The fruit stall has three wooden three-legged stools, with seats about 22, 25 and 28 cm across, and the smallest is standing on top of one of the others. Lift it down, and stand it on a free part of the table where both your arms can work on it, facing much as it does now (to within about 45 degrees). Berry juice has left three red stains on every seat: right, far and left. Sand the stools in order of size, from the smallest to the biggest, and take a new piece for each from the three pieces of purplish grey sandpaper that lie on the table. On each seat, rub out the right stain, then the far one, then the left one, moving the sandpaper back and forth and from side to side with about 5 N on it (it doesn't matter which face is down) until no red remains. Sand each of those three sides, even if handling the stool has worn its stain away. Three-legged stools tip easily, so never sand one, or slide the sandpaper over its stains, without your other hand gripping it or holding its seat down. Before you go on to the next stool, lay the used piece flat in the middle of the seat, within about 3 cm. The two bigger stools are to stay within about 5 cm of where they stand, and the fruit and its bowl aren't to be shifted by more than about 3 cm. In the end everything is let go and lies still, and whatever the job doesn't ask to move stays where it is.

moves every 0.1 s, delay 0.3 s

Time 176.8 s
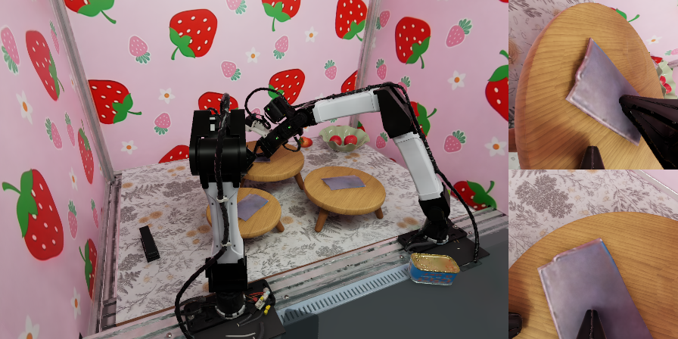C530 R500620481437572530543500590000 L494621466524554581565429528000

R464513484498494503500 L500521490491499501500
R459511480498493505500 L499521490491499501500
R457508476497492507500 L499521490491499501500
R475513484497495504500 L499521490491499501500
R497516493497498501500 L499521490491499501500
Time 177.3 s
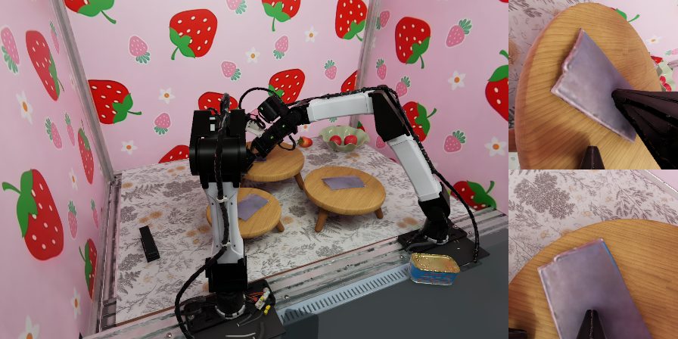C530 R495620480439573530542499591000 L494621466524554581565429528000

R509517499496500499500 L499521490491499501500
R521520504496501496500 L499521490491499501500
R532523508495503493500 L499521490491499501500
R534523508495503492500 L499521490491499501500
R538525512496505490500 L499521490491499501500
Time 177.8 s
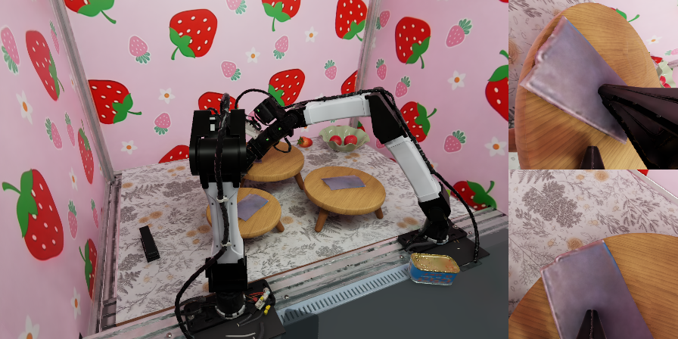C530 R492620479436570530541499591000 L494621466524554581565429528000

R540528515496505489500 L499521490491499501500
R537525513497504491500 L499521490491499501500
R534520511497502493500 L499521490491499501500
R534520511497502493500 L499521490491499501500
R535520511497502493500 L499521490491499501500
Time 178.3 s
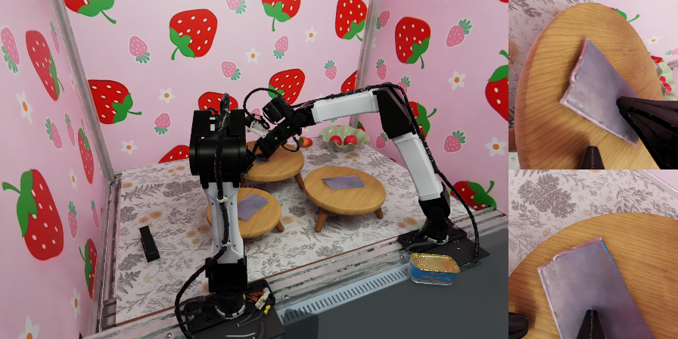C530 R500620480437572529543501590000 L494621466524554581565429528000

R536520512498502493500 L500521490491499501500
R534520512498502493500 L500521490491499501500
R531519512498502493500 L499521490491499501500
R525519511498502493500 L499521490491499501500
R523519510498503493500 L499521490491499501500
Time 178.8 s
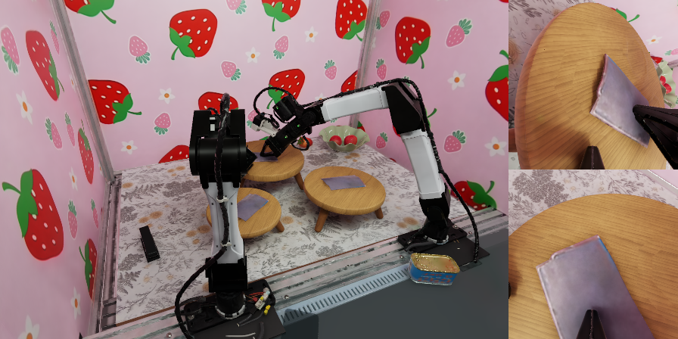C530 R508620482437572528542501591000 L494621466524554581565429528000

R522519509498503494500 L499521490491499501500
R524519510498503494500 L500521490491499501500
R524518510498503494500 L499520490491499501500
R524518510498503493500 L499521490491499501500
R521518509498503493500 L499521490491499501500
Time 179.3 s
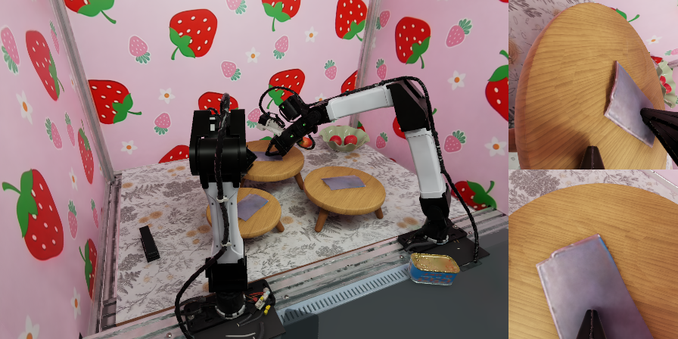C530 R512620483437572528542501591000 L494621466524554581565429528000

R518518508498503494500 L499521490491499501500
R516518507498503494500 L500521490491499501500
R516518507498503494500 L499521490491499501500
R516517507498503494500 L499521490491499501500
R500500500500500500500 L499521490491499501500
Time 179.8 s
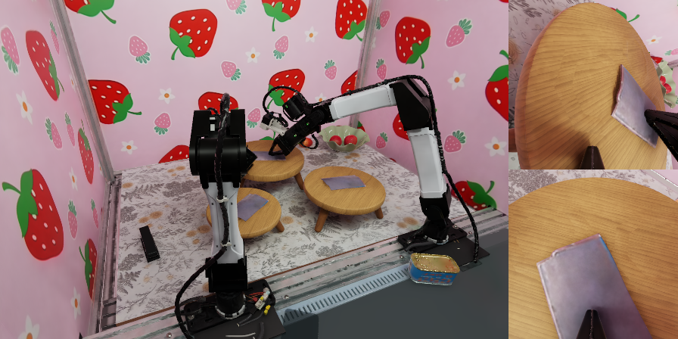C530 R514620484437572528542501591000 L494621466524554581565429528000

L500521490491499501500
L499521490491499501500
R502501500 L499521490491499501500
R502501500 L499521490491499501500
R501502500 L499521490491499501500
R502501501 L499521490491499501500
R502502500 L499521490491499501500
R501501500 L500521490491499501500
R501502500 L500521490491499501500
R502501501 L499521490491499501500
R501502500 L499521490491499501500
R501486500 L499521490491499501500
R501471500 L499521490491499501500
R501459501 L499521490491499501500
R497453503502500503500 L501506493495500500500
R490446506504500507500 L502491496499500500500
R485446510507499511500 L503485498501500500500
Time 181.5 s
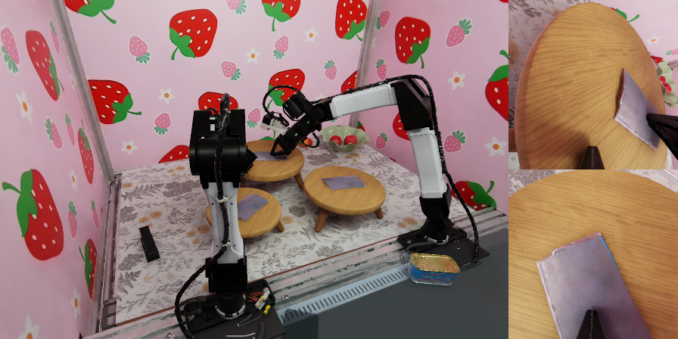C530 R518620482443578525543502590000 L494621466524554581565429528000

R492448505508499512514 L502471493
R502451499508499513512 L500457489
R504452499508499513509 L499453489
R506450497509499514540 L498452482505500500538
R503452499510499515540 L497460474506500500538
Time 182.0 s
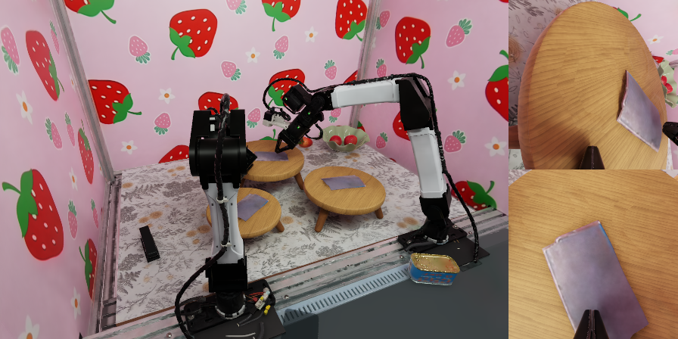C530 R522616480448582523544503590012 L494620464524557579565430531000

R503459498509498514522 L496469468505500500525
R496461503509498515500 L498478476504501500500
R492460506509498515540 L500483480503502500540
R491461505509498515540 L501485482503502500540
R490460504509498515525 L502484481504503500539
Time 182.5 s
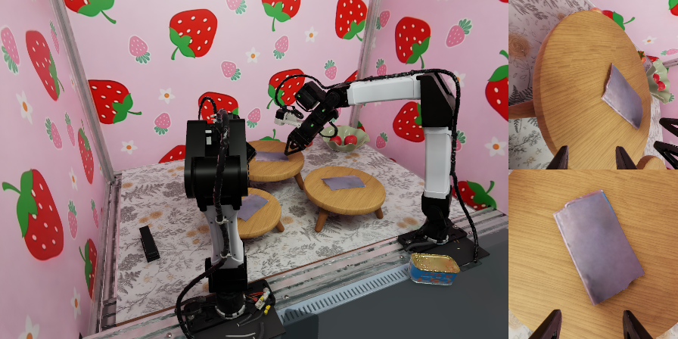C530 R531612474449583523544502590052 L492610455522555580564430531039

R489460504509498515505 L502481483505503501519
R487460506510498516500 L502480487506503501510
R487462506509498515500 L502482489505503501500
R486463507509498515500 L502483489505503501500
R485461508509498515500 L502483490505502501500
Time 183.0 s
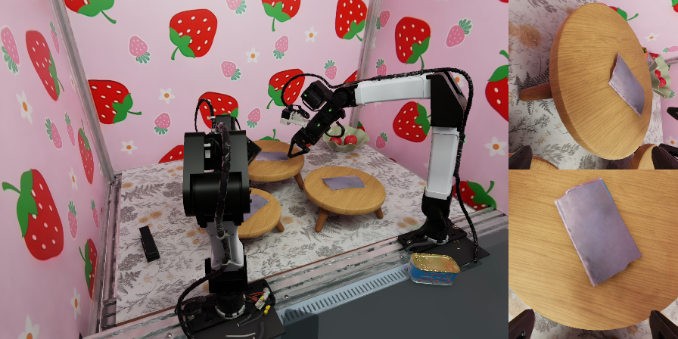C530 R535611472449583524545502589095 L492610449522556579564430532096

R486461508509498515500 L502483489505502501500
R485462509509498515500 L502483492505503501500
R484463509509498515500 L502483495505502501500
R483464509509498515500 L502484498506503501500
R482465510509498515500 L503484499506503501500
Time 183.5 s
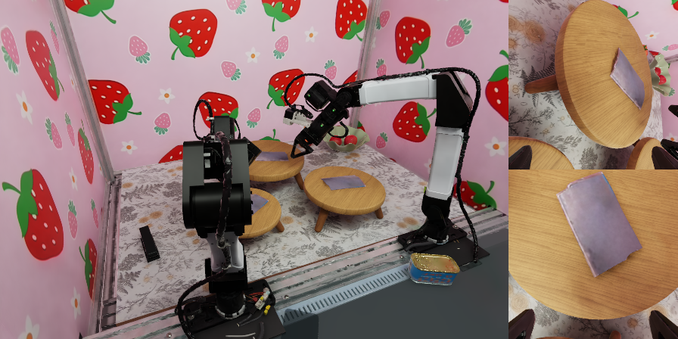C530 R537610471449582524545502589095 L491610445522557579564430532096

R481464510509498515500 L503483499506503501500
R480463511509498515500 L502482500506502501500
R480464511509498515500 L502484500506502501500
R481469511508498513500 L501488501504501500500
R483475510507498511500 L501493502
